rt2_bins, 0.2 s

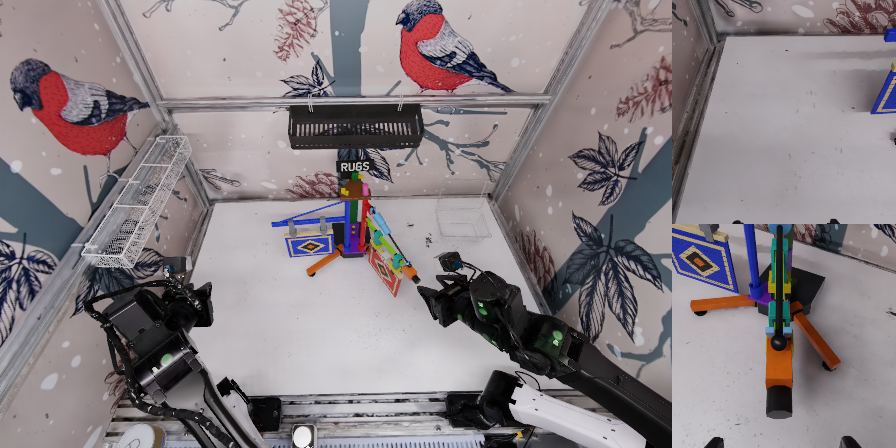R 209 -151 262, 77 41 -49, 48 -88 2, 49. L 199 359 288, 88 3 -48, 2 -100 -2, 32. Camera -126 65 876, 65 -1 -76, -2 -100 -1

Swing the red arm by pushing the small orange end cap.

0 128 128 128 128 128 128 115 128 128 128 129 128 128 165
